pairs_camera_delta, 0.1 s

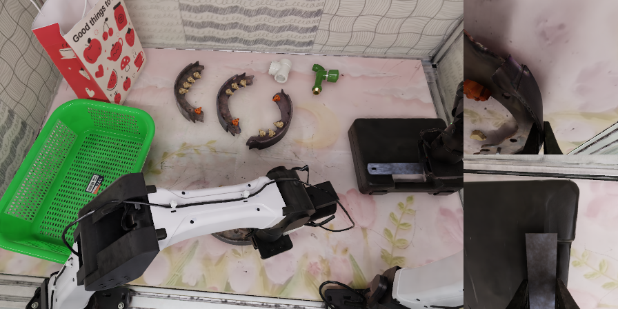R 436 27 672, 18 39 90, 0 92 -40, 26. L 62 184 662, -10 49 87, 35 83 -43, 4. Camera 711, -2 -45 -89

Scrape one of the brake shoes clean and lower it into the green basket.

R: position x=+7 y=+17 z=+12 rotation rx=-3.7 ry=+0.8 rz=+0.3 grip=-26 | L: position x=-8 y=+6 z=+3 rotation rx=-0.8 ry=-1.4 rz=+1.9 grip=-4
